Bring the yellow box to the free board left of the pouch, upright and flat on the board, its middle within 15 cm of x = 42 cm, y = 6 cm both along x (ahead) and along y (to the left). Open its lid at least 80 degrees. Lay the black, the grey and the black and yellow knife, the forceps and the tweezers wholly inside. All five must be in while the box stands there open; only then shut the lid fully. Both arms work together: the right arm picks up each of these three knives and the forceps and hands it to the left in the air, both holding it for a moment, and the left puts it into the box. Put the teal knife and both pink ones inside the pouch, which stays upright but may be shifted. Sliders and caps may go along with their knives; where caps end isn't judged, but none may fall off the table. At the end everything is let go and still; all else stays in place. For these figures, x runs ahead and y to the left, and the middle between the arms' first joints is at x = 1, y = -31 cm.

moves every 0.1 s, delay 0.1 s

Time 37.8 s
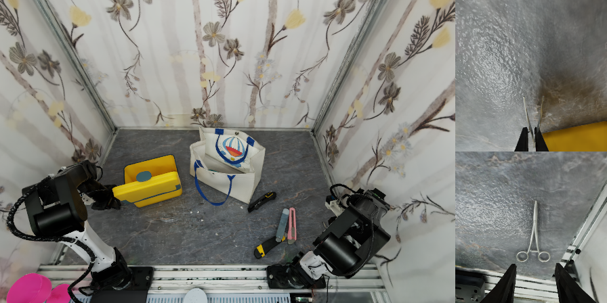C551 R610712317499600500597501524044 L390718344526596499506500600008

L501489499
L501490500
L500490501
L500490502
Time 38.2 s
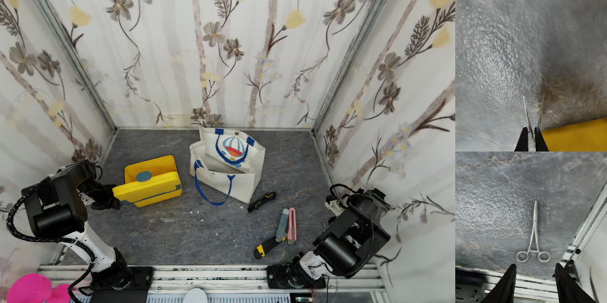C551 R610712317499600500597501524044 L391717344527596498506501600008

L499492502
L500495502
hold
hold
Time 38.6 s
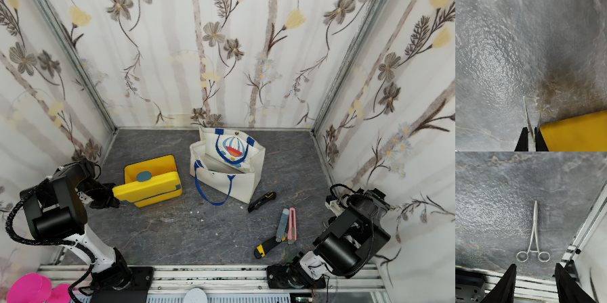C551 R610712317499600500597501524044 L390715344526597499506499600008

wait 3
L502490496499504499493
L504479492498508498493
L503466495504522498493
L502458498509534498493
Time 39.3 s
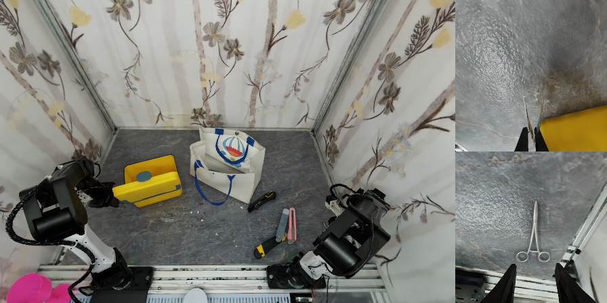C551 R610712317499600500597501524044 L391711344526596498509499600008

L502451506515544498493
L503447512518549498493
L512448517520550498493
L520450519521551498493
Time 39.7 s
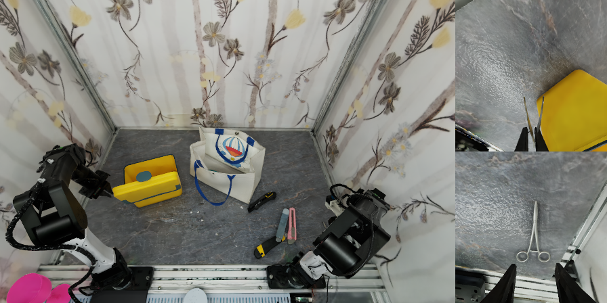C551 R610712317499600500597501524044 L389693350524597505550483585008

L530460520521551498493
L535468523522552498493
L538482524521552499493
L539492526522553501493
